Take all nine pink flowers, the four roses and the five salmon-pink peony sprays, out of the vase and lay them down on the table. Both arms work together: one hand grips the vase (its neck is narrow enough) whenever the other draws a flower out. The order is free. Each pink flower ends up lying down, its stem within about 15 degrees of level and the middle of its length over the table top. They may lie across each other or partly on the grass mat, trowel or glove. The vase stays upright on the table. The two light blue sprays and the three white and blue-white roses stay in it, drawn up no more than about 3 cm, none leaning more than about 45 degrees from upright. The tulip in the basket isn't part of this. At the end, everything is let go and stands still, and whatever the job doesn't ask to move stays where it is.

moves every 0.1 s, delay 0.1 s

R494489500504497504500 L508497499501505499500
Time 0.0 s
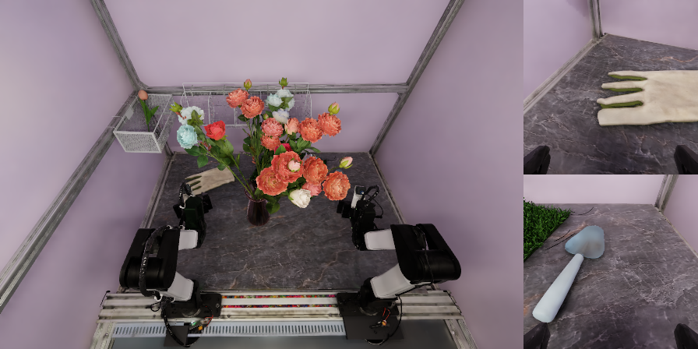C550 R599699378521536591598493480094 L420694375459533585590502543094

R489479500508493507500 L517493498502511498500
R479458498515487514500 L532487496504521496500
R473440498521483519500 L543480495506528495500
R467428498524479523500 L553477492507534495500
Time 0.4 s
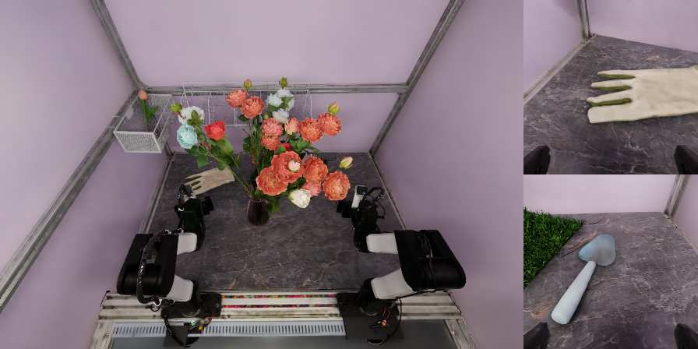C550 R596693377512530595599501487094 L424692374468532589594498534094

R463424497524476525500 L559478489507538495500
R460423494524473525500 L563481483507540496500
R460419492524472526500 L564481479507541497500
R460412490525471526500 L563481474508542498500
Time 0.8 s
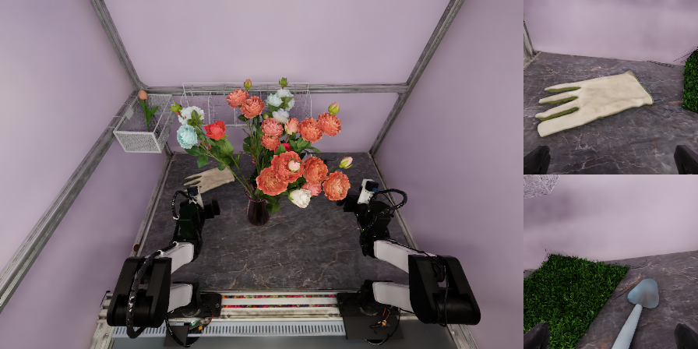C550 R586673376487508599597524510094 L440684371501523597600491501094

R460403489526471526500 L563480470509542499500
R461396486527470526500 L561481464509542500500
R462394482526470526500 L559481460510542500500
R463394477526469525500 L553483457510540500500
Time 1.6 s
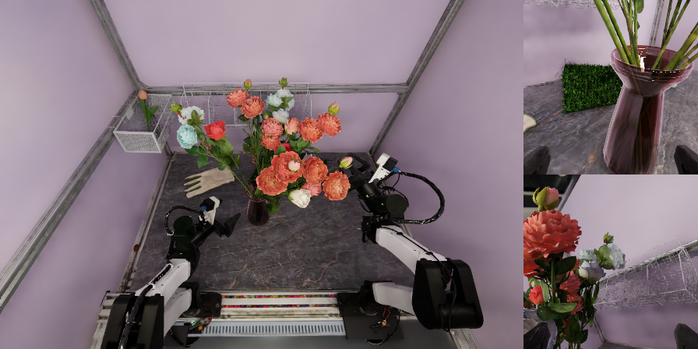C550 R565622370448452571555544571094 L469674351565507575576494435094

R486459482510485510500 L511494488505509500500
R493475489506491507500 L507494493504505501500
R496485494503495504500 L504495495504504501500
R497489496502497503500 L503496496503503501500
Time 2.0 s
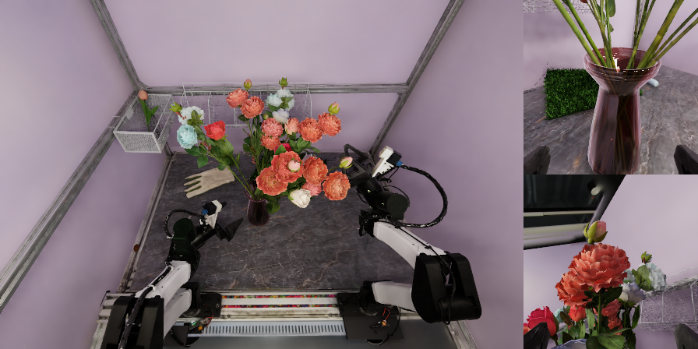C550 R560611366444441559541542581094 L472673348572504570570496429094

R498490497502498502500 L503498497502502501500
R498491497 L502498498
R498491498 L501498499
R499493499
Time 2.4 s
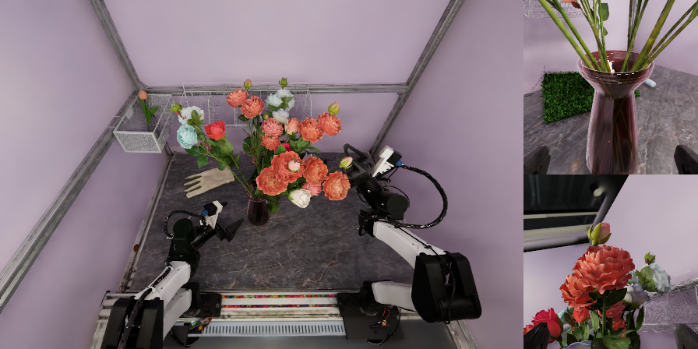C550 R560610366444440557539542582094 L473672347573503568569498427094

R500495500
hold
hold
hold
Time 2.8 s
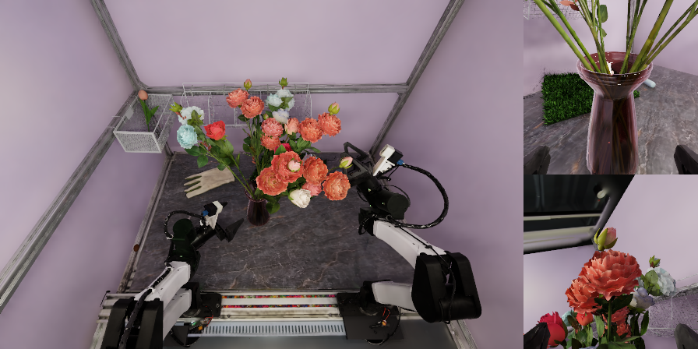C550 R559609365444439556538541583094 L473672347573503568568498427094

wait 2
R494495506 L506502506
R488489511499499499500 L512503512
R477481521 L522503523501500500500
R472477529498500497500 L527499533503498500500
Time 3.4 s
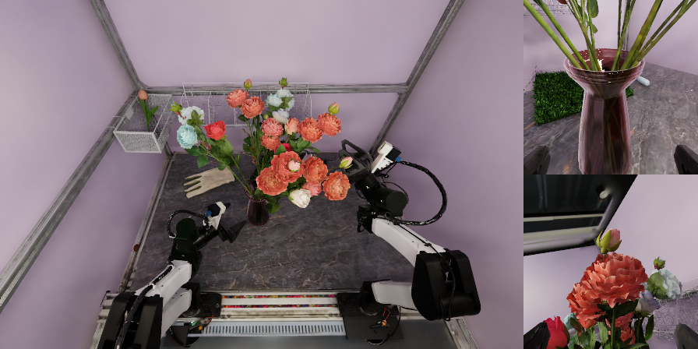C550 R557605366443438554536540584094 L477675347576505565565496424094

R470479533497502497500 L530490540507496499500
R472482535496503497500 L529483542509494498500
R478489531495504497500 L525478541511494497500
R483493527495504497500 L521481539509494497500
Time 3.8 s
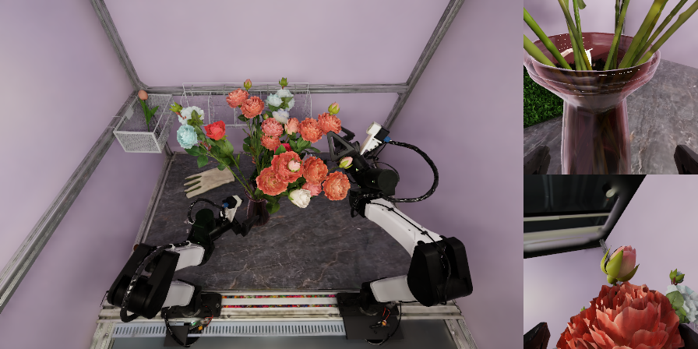C550 R547595374441437551534538586094 L488679356577509563564496423094

R489499520496504497500 L515485532507494497500
R493502516497504498500 L512488526505494497500
R496505511497503498500 L508490519504495497500
R498506508498503498500 L505491516503496497500
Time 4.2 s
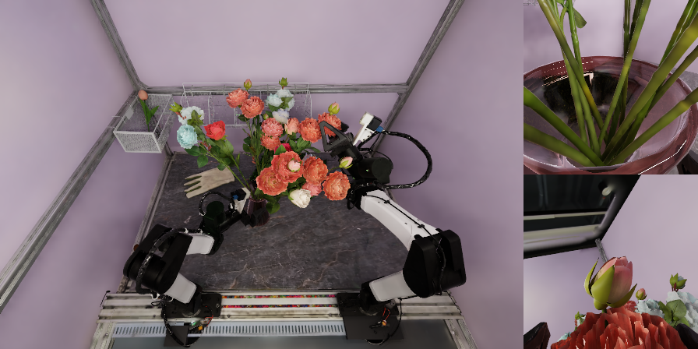C550 R543592378441439553535540585094 L495678363576506565565499424094

R500504505498502498500 L501492512502497498500
R500503504 L499492510502497498500
R499503503499502499495 L499493508502497498495
R500502503500502499495 L499494507502497498495
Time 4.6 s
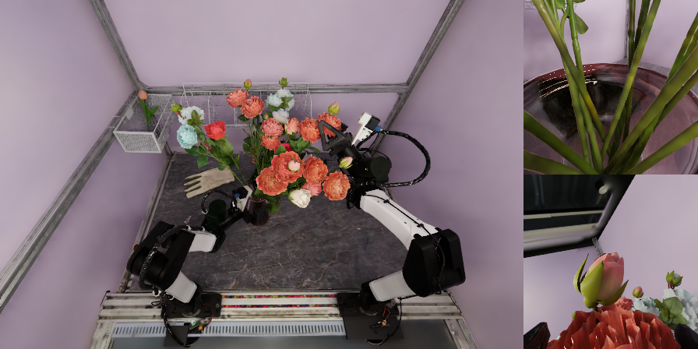C550 R543593379441440555536541584093 L496677365575506566566499425093

R500502502500502499493 L499494507502498498493
R500502501500501499493 L499494507501498498493
R500502501500501499493 L499494506501498498493
R500501500500500500493 L499495505501498498493
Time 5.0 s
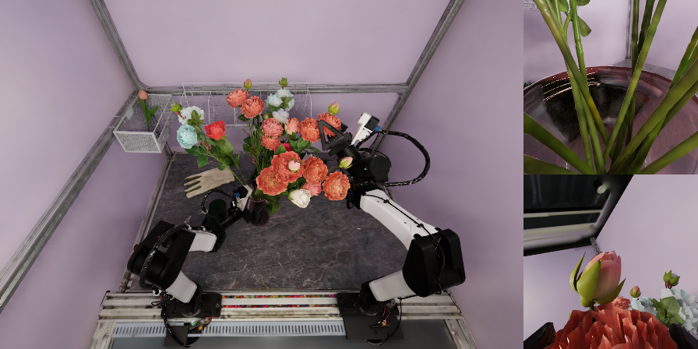C550 R543593380442441555538541583084 L496676366575505566567499425083

R500500500500500500493 L499498503500499499493
R500500500500500500493 L500500501500500499493
R500500500500500500493 L500500500500500500493
R500500500500500500493 L500500500500500500493
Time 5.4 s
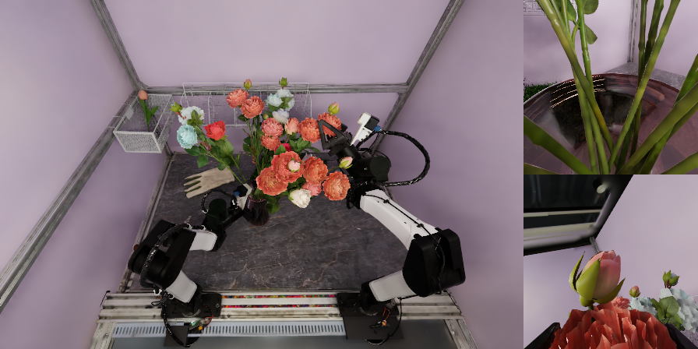C550 R543593380442441556538541583074 L496675367574503567567499426073

R500500500500500500493 L500500500500500500493
R500500500500500500493 L500500500500500500493
R500500500500500500493 L500500500500500500495
R500500500500500500493 L500500500500500500495
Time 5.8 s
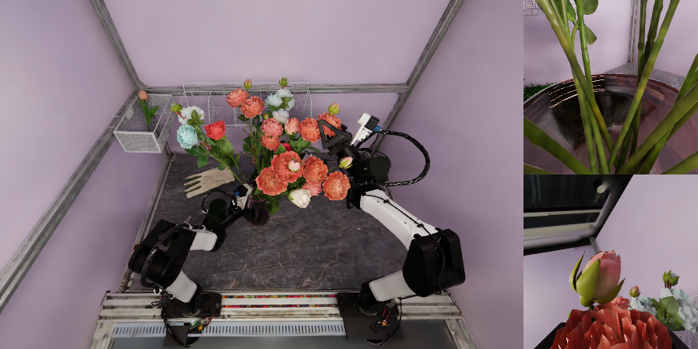C550 R543593380442441556538541583064 L496675367574503567567499426070

R500500500500500500493 L500500500500500500507
R500500500500500500493
R500500500500500500493
R500500500500500500493
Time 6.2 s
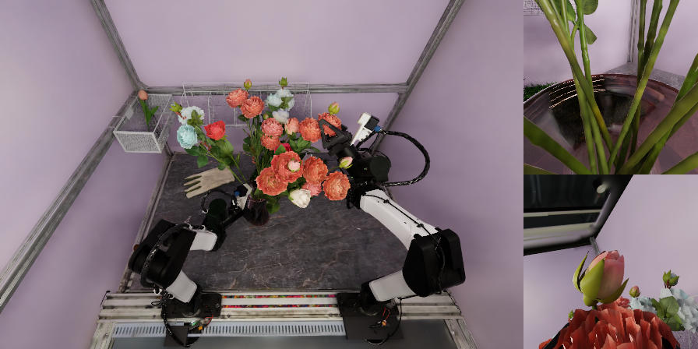C550 R543593380442441556538541583055 L496675367574503567567499426070

R500500500500500500493
R500500500500500500493
R500500500500500500493
R500500500500500500495
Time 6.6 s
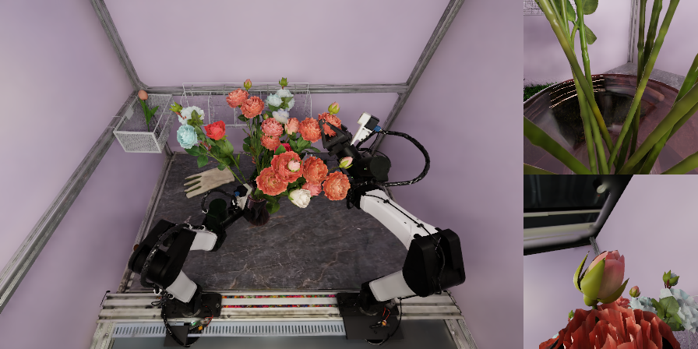C550 R543593380442441556538541583050 L496675367574503567567499426070

R500500500500500500495
R500500500500500500507
hold
hold
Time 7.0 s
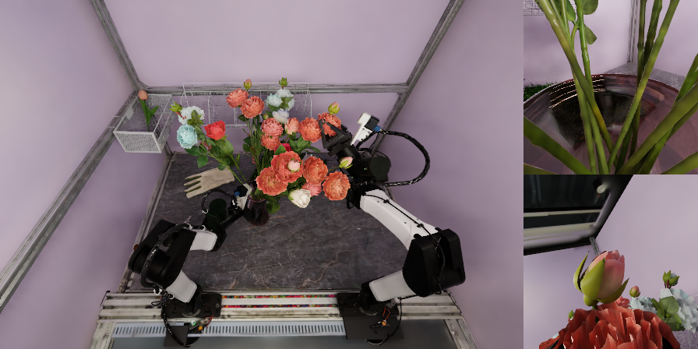C550 R543593380442441556538541583050 L496675367574503567567499426070

hold
R504496498500500501505
R508491496
R516483494500501502500
R522474491501501504500
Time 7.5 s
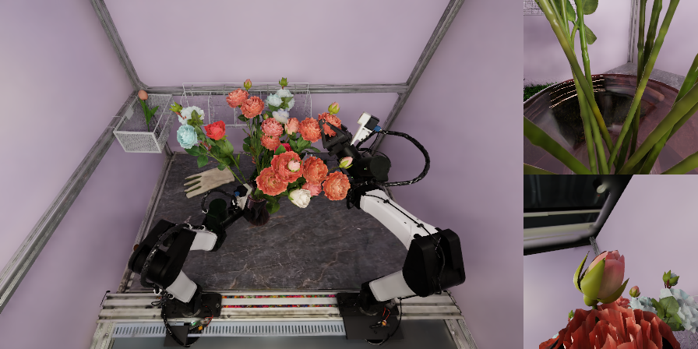C550 R543593380442441556538541583050 L496675367574503567567499426070

R531462491501502505500
R538451489502503506500
R545443491502504508500
R550441492501505509500 L500500499500500500507
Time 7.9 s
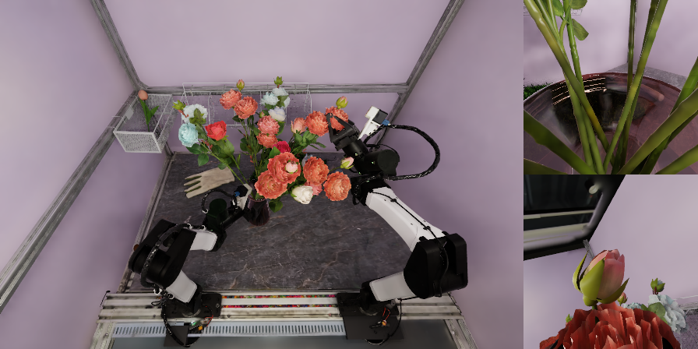C550 R549588382444443560540545580050 L496675367574503567567499426068

R554446498499505509500
R555454503496505509500 L500500500500500500507
R557462508493505509500
R558468513492505510500
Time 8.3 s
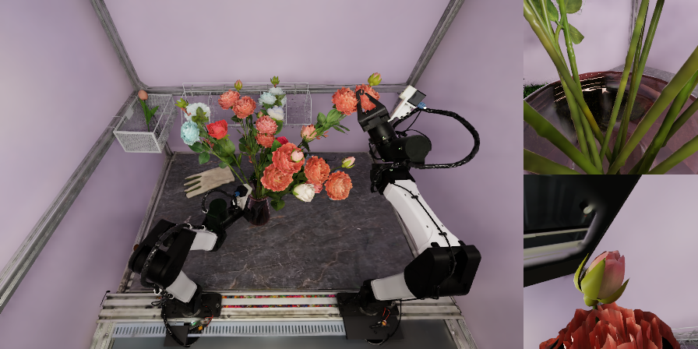C550 R566572383453439564541549577050 L496675367574503567567499426066

R558477520491505510500
R556485526489505510500
R557492530488506510500
R558494530488507510500
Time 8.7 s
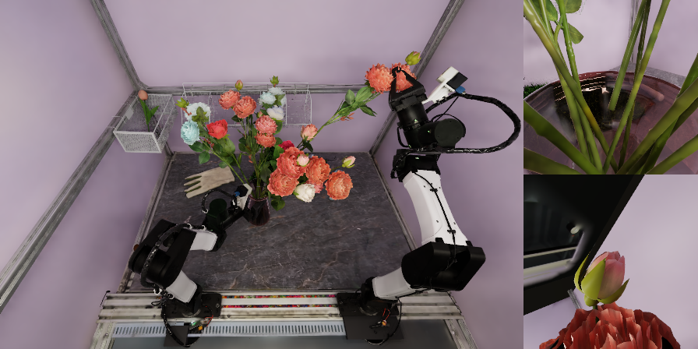C550 R585562388465438571543557570050 L496675367574503567567499426066

R557502531486508510500
R556509532484509510500
R543526532480507507500
R530540530478505503500
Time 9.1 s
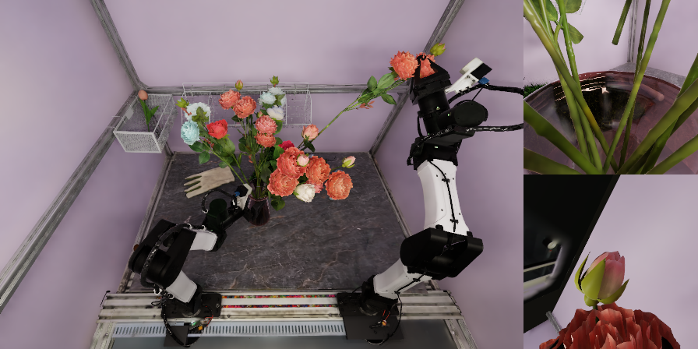C550 R603561397478445581545568558050 L496675367574503567567499426066

R520540524480502500500
R516533517484501496500
R511520510490500495500
R505509503496499496500
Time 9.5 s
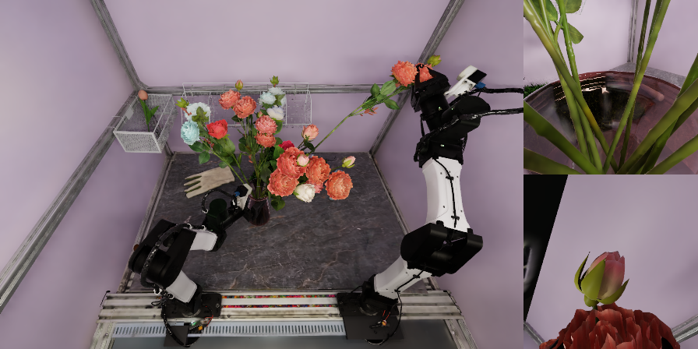C550 R610572404482461591545578542050 L496675367574503567567499426066

R500501499499498497500
R499497497501498497500
R499497497
R500496497
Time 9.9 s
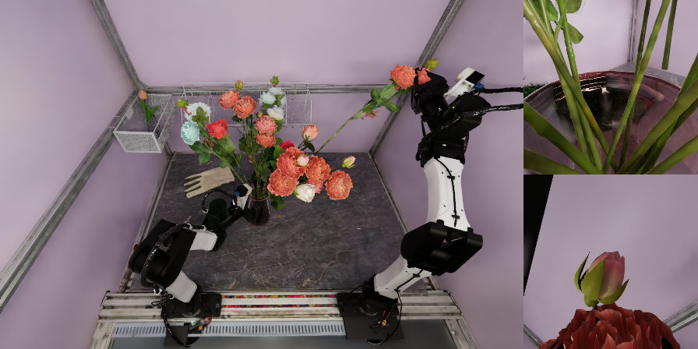C550 R611574405481465592546579540050 L496675367574503567567499426066

R501497498
R500497498
R500498499
R500498499
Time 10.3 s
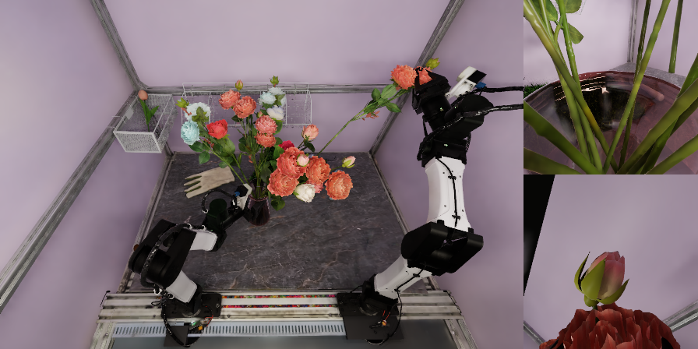C550 R611574405480465591547578540050 L496675367574503567567499426066

R500498500
R500498500
hold
hold
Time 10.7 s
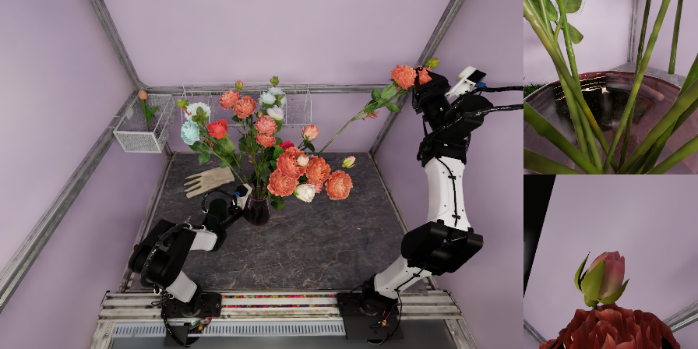C550 R611574405479464591547578541050 L496675367574503567567499426066

hold
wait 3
R501509502496501500500
R503518504493502499500
R505541508485503498500
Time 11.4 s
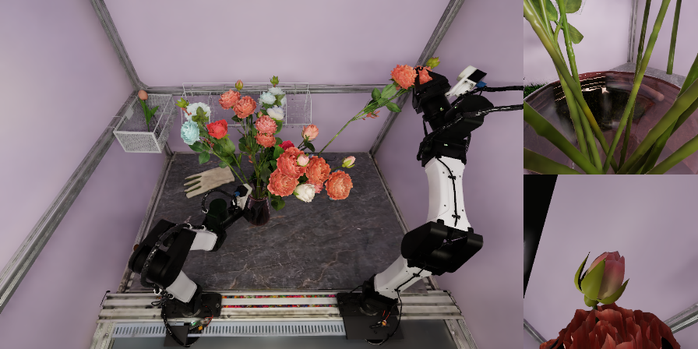C550 R611574405479464591548577541050 L496675367574503567567499426066

R506562512477504497500
R508585515469504496500
R507593513465505496500
R506597509465505495500
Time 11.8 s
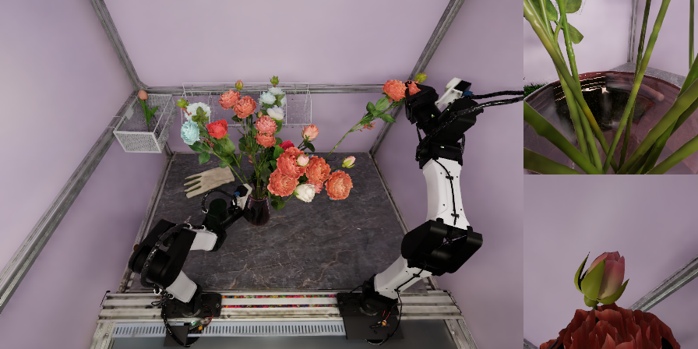C550 R613590409481483597552582524050 L496675367574503567567499426066

R506599507465505495500
R506603506465504496500
R507605506465504496500
R507611507464503497500
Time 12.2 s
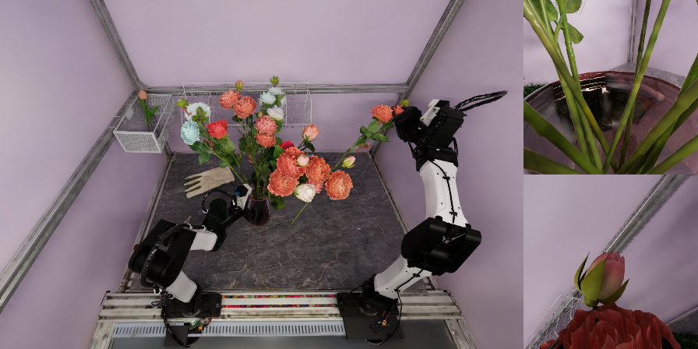C550 R616615412486514598557582497050 L496675367574503567567499426066

R505616507463502497500
R503616504464501498500
R501612500465500498500
R501609497467500497500
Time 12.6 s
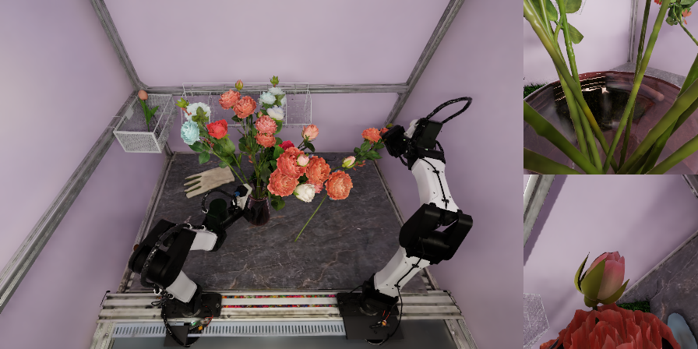C550 R619645415490544589559575469050 L496675367574503567567499426066

R500606495468500497500
R499603493470499496500
R499601492471499496500
R500594491475498495500
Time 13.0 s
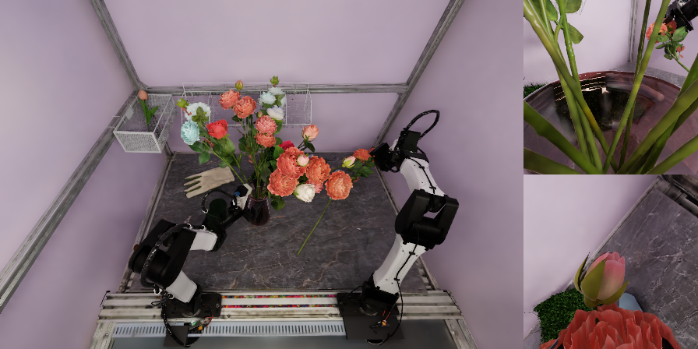C550 R621675416492568573561561449050 L496675367574503567567499426066

R500587492478498494500
R499570492483498494500
R498558493487498494500
R497541494491498495500
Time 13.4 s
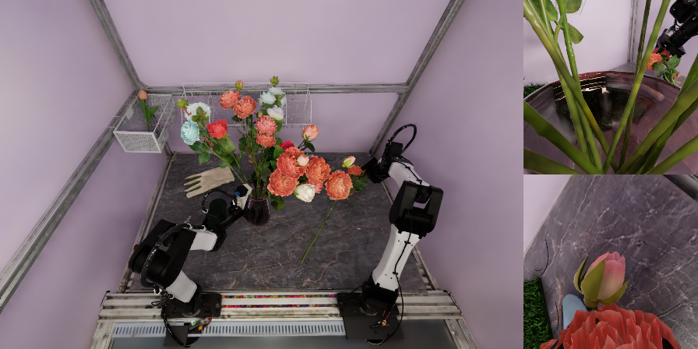C550 R623701415496582557564546439050 L496675367574503567567499426066

R497531495493498496500
R496523494494499498500
R495519493495499499500
R494515493495499500537
